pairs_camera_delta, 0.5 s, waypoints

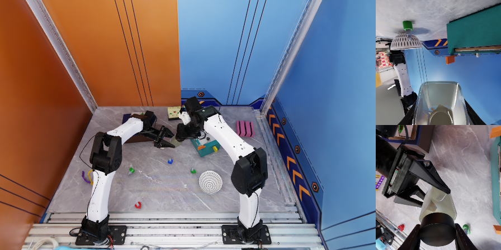R -31 57 844, -47 41 78, 85 -2 52, 41. L -71 87 906, 93 38 2, 31 -78 55, 45. Camera 879, 0 -65 -76

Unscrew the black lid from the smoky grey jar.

R: position x=+0 y=-1 z=-1 rotation rx=+28.0 ry=-23.8 rz=-46.7 grip=-11 | L: position x=+0 y=+0 z=-1 rotation rx=+0.2 ry=+0.1 rz=+0.4 grip=-10
